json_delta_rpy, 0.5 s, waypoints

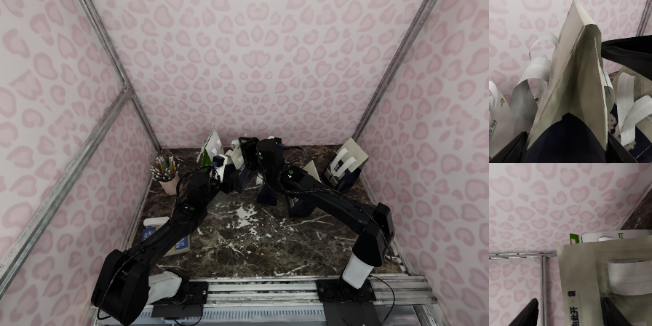R 417 63 353, 85 48 -22, -14 -19 -97, 53. L 379 115 266, 85 -51 -15, -51 -86 0, 66. Camera -110 57 893, 64 0 -77, -1 -100 -1

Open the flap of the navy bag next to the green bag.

{"right": {"position": {"x": -20.9, "y": -26.3, "z": 33.1}, "rotation": {"roll": 5.6, "pitch": -4.5, "yaw": 4.4}, "grip": 0.60}, "left": {"position": {"x": -0.6, "y": 3.7, "z": -66.7}, "rotation": {"roll": 1.7, "pitch": 2.8, "yaw": 0.3}, "grip": 0.62}}
